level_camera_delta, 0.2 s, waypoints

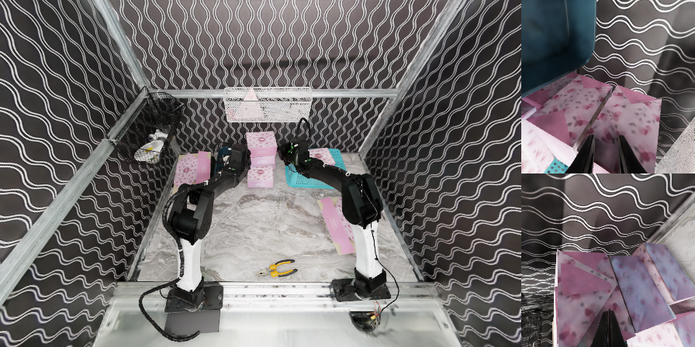R 94 625 666, -43 38 82, 38 90 -22, 0. L -75 625 638, 10 38 92, -9 -92 39, 24. Camera 799, 0 78 63, 100 0 0

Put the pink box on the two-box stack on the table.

R475509491499489502500 L519502499502508496501
